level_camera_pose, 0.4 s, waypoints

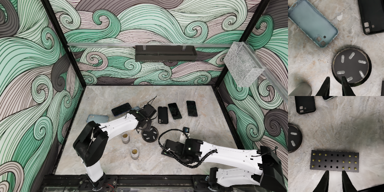R 201 783 292, 12 85 52, 97 2 -25, 22. L 1 812 439, 9 92 38, 97 0 -23, 22. Camera 908, 0 77 64, 100 0 0
R550696323512585552597502475022 L500703360509592538597500477022

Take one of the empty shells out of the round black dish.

R551697321514589544595500470022 L502705358508596528595501469021
